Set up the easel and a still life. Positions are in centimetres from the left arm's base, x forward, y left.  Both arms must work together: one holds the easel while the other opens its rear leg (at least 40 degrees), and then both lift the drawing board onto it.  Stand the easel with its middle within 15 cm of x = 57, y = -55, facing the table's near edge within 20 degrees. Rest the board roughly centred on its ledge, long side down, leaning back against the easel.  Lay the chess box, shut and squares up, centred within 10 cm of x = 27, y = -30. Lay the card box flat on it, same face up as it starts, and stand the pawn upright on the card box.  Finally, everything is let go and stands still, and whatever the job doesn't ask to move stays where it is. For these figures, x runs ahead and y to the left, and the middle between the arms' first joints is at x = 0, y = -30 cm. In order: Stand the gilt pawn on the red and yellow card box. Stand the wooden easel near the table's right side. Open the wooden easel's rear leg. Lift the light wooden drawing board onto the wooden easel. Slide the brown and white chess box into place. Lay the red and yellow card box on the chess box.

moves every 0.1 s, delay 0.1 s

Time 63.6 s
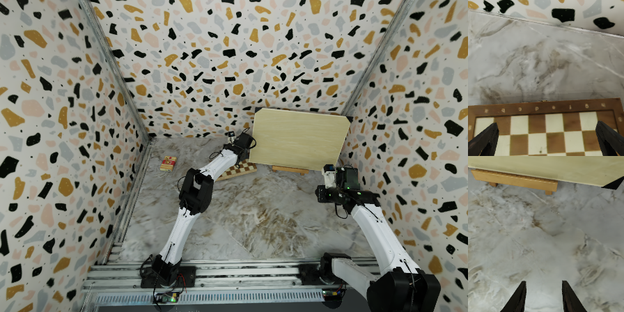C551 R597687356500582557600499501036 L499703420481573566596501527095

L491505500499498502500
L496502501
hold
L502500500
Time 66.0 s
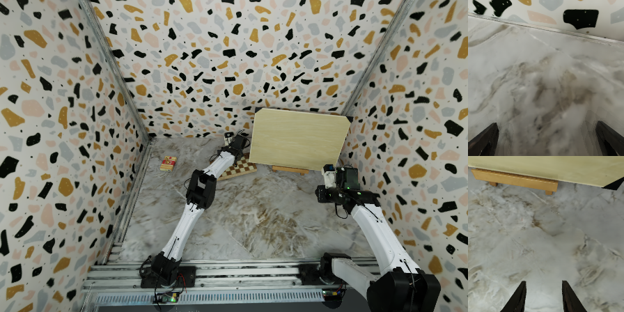C551 R597687356500582557600499502036 L494719436477569569595502530095

L507515480492501498500
L510519466487501497500
L512522453482501496500
L514522453482501496500
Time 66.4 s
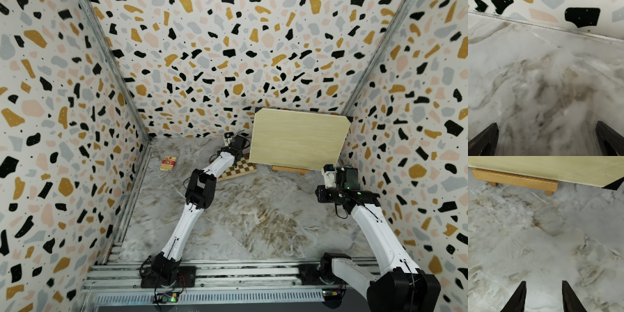C551 R597687356500582557600499502036 L494719433477570567595501531095

L517521447481502496500
L518520442480502496500
L518520440479502496500
L518519437479502496500
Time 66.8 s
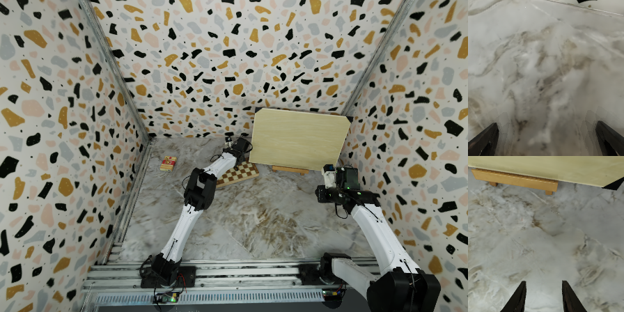C551 R597687356500582557600499502036 L498719422480577561595500531095

L518518436480502497500
L515517437481502498500
L515516437483502499500
L515514436485501499500
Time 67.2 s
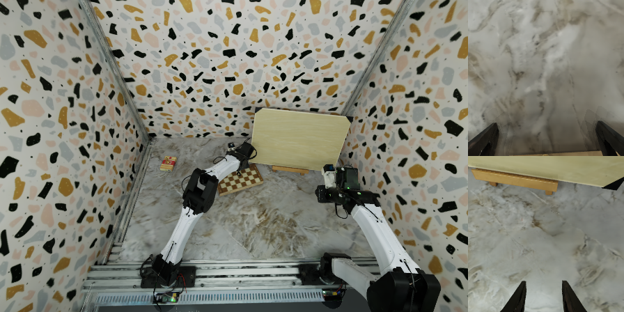C551 R597687356500582557600499502036 L503720410484583553595499530095

L512512440487501500500
L513509440489500500500
L511504442492499500500
L509498451495497499500
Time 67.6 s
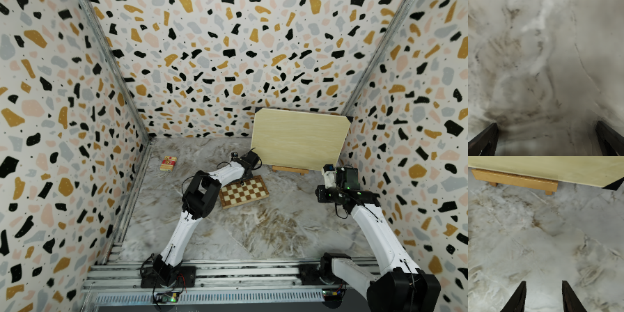C551 R597687356500582557600499502036 L508723394485587547596501530095

L504498453495492500500
L500497455497486500500
L498496455497485500500
L499496454497486500500
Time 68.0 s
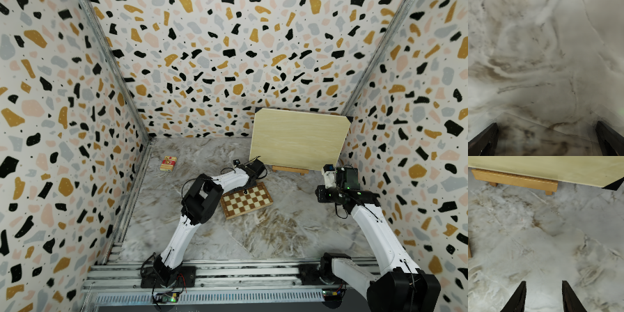C551 R597687356500582557600499502036 L511723382482588544593501537095

L502495458497490501500
L503495462498493501500
L501495472498496501500
L497495481498497501500
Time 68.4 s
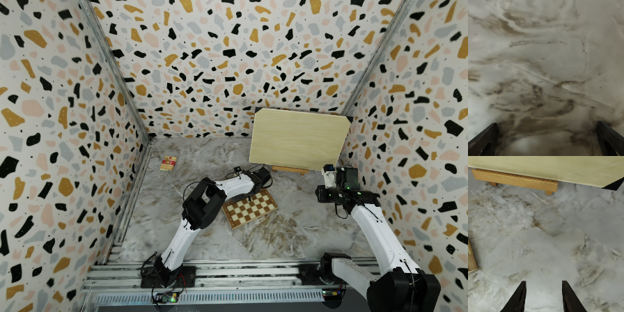C551 R597687356500582557600499502036 L513723373479588542590501543095

L494479490498498501500
L492463494497498501500
L493448497
L495436502
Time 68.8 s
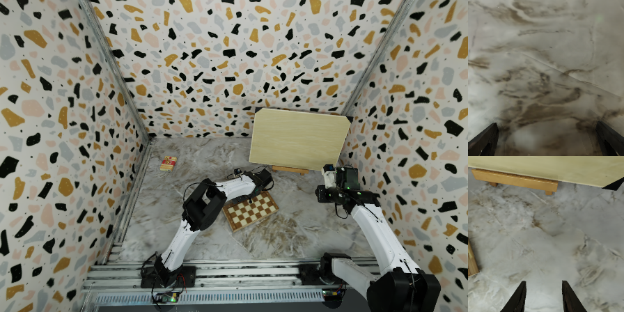C551 R597687356500582557600499502036 L513720372477589540590503544095

L494448500
L491465496
L489483493498500502500
L491489494
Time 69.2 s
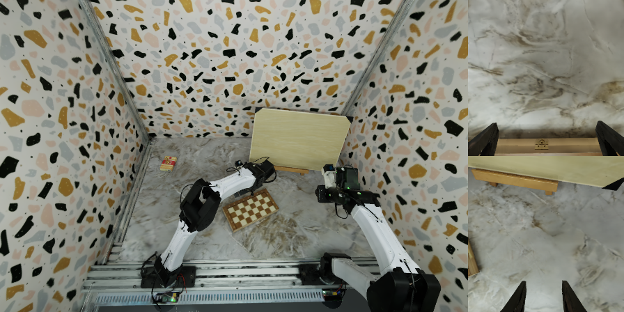C551 R597687356500582557600499502036 L513709373478589541590501545095

L493488496
L494488496
L495489497
L497490498
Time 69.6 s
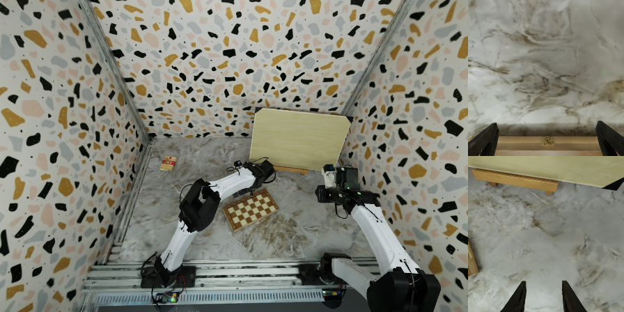C551 R597687356500582557600499502036 L512708372478589540589502545095

L498494499
hold
hold
L501502500
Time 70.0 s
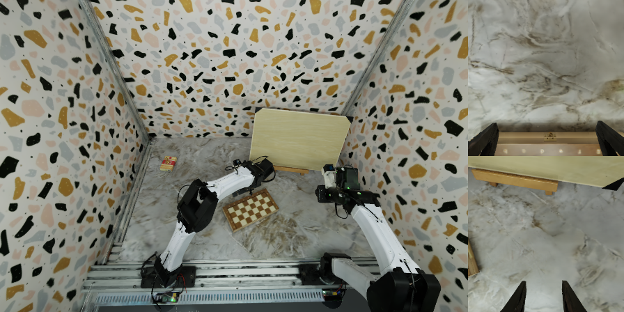C551 R597687356500582557600499502036 L512706372478589540590502544095

L501502500
hold
L501502500
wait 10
L486500506500502500500
L472498512499504500500
L460494516499506500500
L471486517501505498500
L475483518503507497500
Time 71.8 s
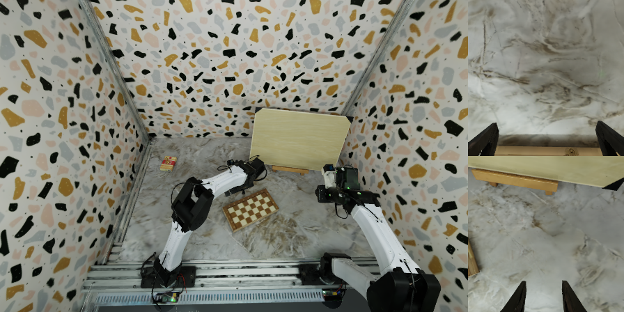C551 R597687356500582557600499502036 L499708375476590537590506543095

L476487517503509497500
L469492516501511498500
L473492516501508498500
L473490520502509498500
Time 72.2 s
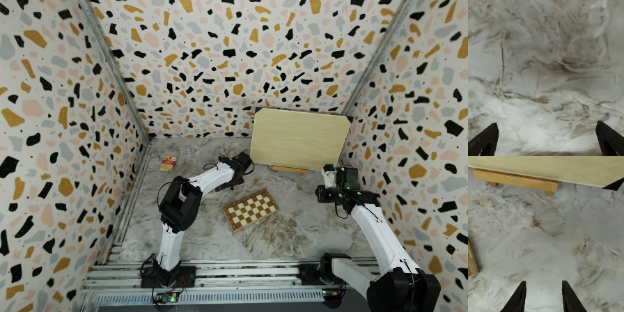C551 R597687356500582557600499502036 L489707378479590537592505538095

L473490519502510498500
L468490519502511498500
L474490516502509498500
L473489518503510498500
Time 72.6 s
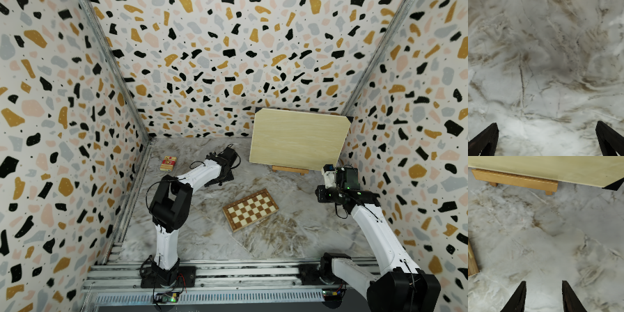C551 R597687356500582557600499502036 L478707383482591537594505532095

L473490518503511498500
L469490519502511498500
L474489518503509498500
L474489518503510498500
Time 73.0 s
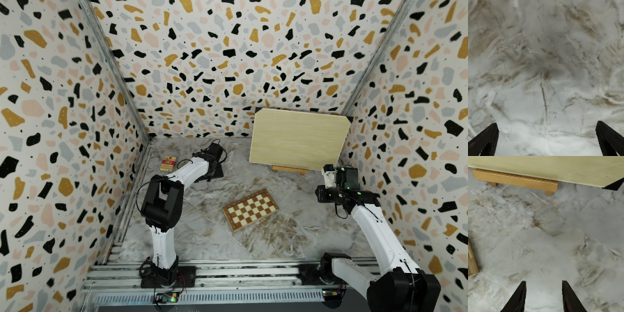C551 R597687356500582557600499502036 L467707388485592537596505526095

L474489518503511498500
L469489520503512498500
L474489518503509498500
L473488519504510498493
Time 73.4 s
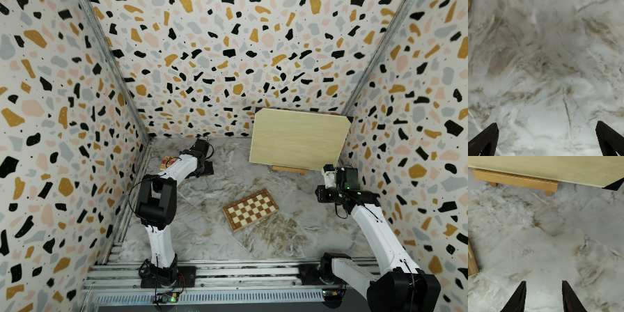C551 R597687356500582557600499502036 L455707391489592536598504520095

L473487522504511498493
L470486526504512498500
L474487525504509498500
L474494522502510499500
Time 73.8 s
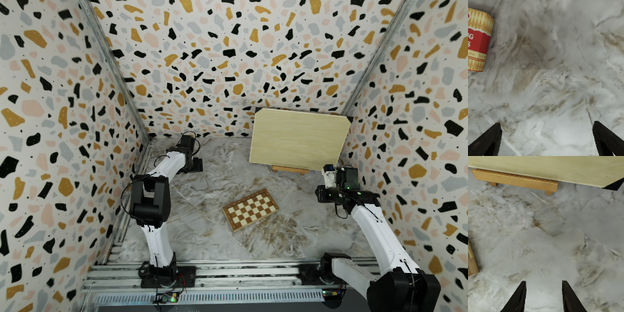C551 R597687356500582557600499502036 L444703396492591540599502514089

L473500519500511499500
L469501520499512499500
L473500518500509499500
L472499517500509499500
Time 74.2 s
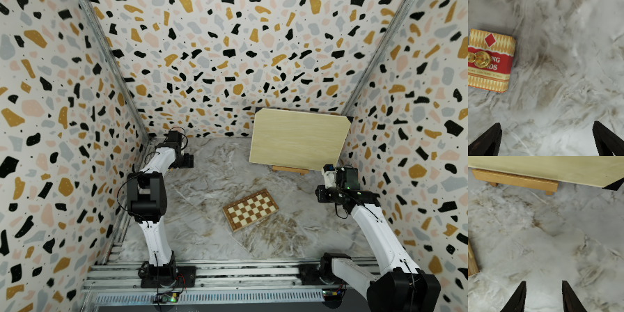C551 R597687356500582557600499502036 L433703401495592539600502507089

L472499517500511499500
L470499520500512498500
L474499517500510498500
L476500513499509498500
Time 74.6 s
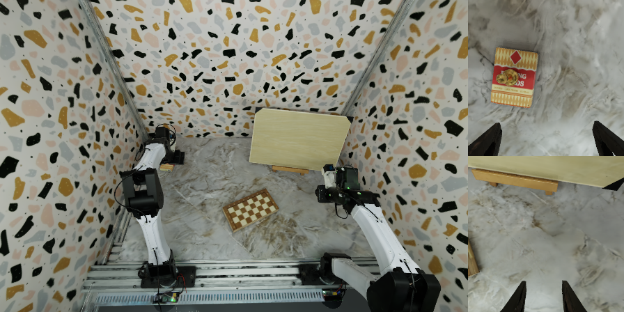C551 R597687356500582557600499502036 L422703406498592540600502501089

L483501511499509498500
L486501511499508498500
L490502509500507498500
L490502507500506498500
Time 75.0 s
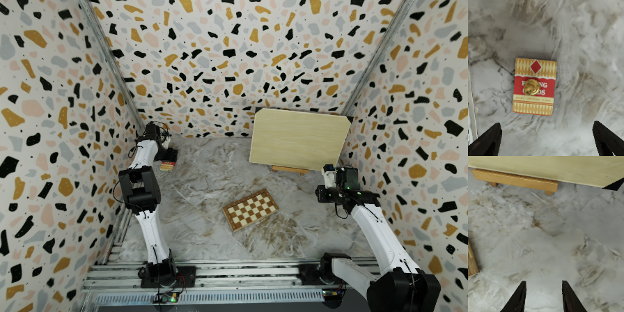C551 R597687356500582557600499502036 L416702409500592539600502495088

L491501507500505498500
L493500508500505498500
L494501508500504498500
L495502506500504498500
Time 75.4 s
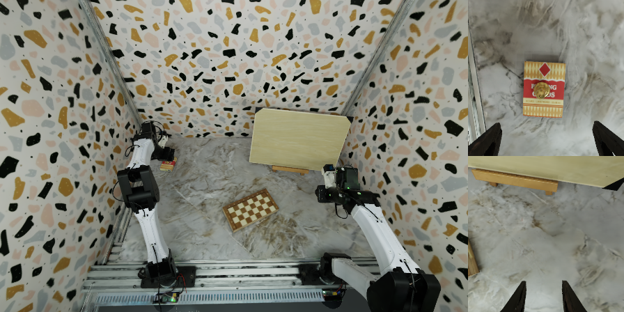C551 R597687356500582557600499502036 L412702410502592538600502492088

L494503506500503498500
L495502506500503498500
L497502506501502498500
L500502504
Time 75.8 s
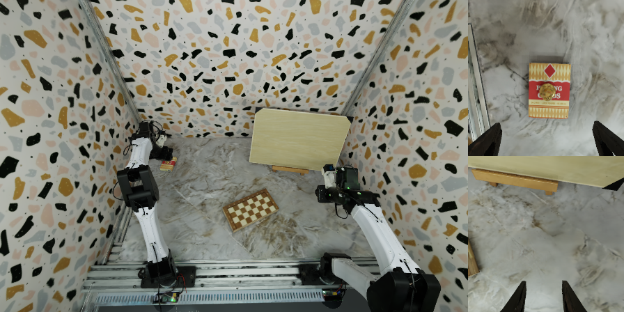C551 R597687356500582557600499502036 L410702411502593538600501491088

L502502504
L502502504
L502502504
L501502503
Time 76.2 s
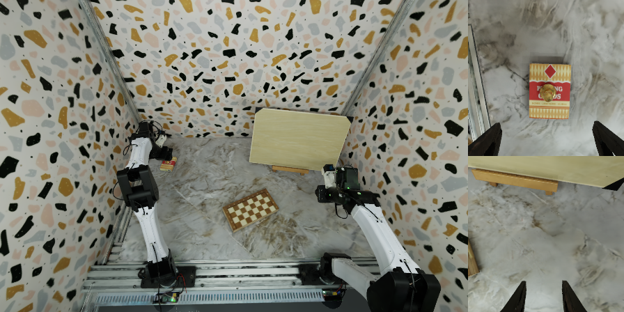C551 R597687356500582557600499502036 L411702411503593538599501490088

L500501503
L499500503
L499499503
L499498503
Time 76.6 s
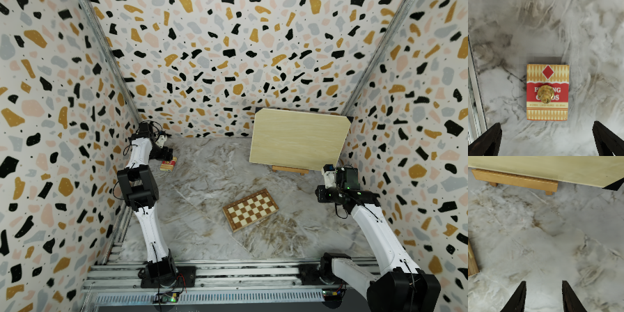C551 R597687356500582557600499502036 L411703411505593538599499489088

L499498502
L499498502
hold
hold
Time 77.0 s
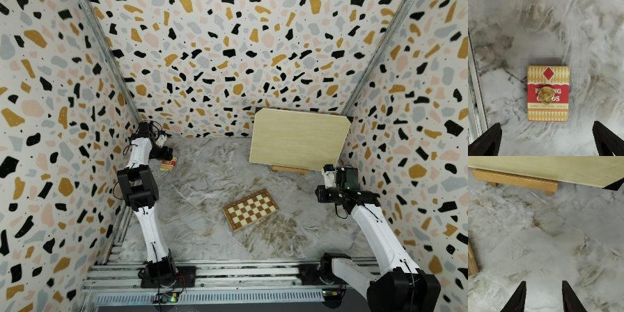C551 R597687356500582557600499502036 L411703412505592538599499489088

L501512506500502500500
L503524510500504500500
L504531511500504500500
L504532509
L504527506
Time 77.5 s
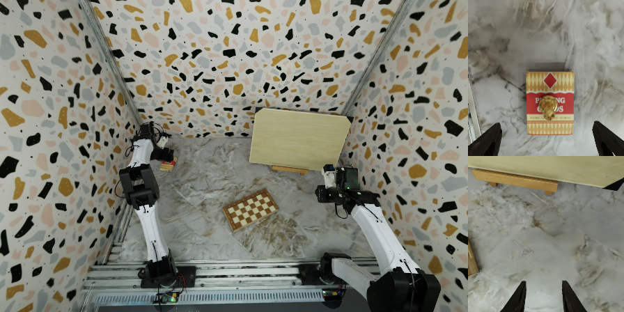C551 R597687356500582557600499502036 L410710415505592538599500487088

L504524504
L504522502
L505518500
L505516499
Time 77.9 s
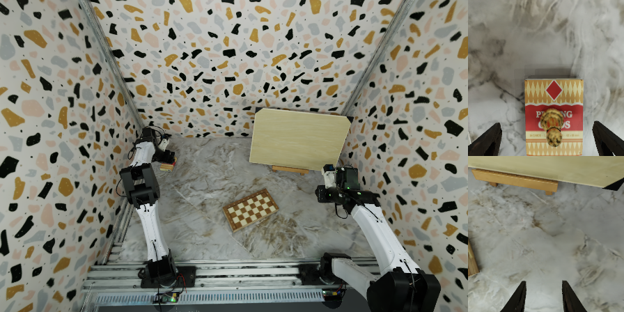C551 R597687356500582557600499502036 L410715416505592539599500487088

L505515499
L506516499
L506518498
L507519497
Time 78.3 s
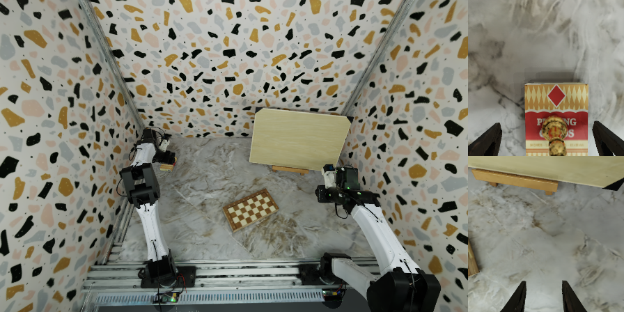C551 R597687356500582557600499502036 L410717417505591540599501487088

L507518497
L507514496
L507511496
L507509496
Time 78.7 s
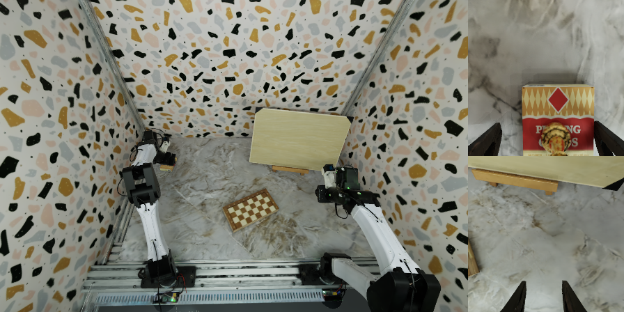C551 R597687356500582557600499502036 L410720418505591540599501487088

L507509496
L507509496
L507509495
L507508496
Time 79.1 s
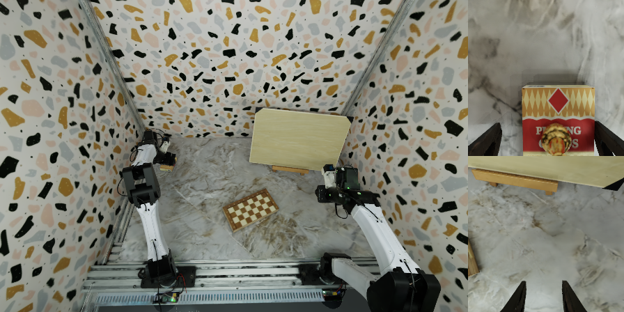C551 R597687356500582557600499502036 L410720417505592540599500487088

L505506497
L503502499
hold
hold
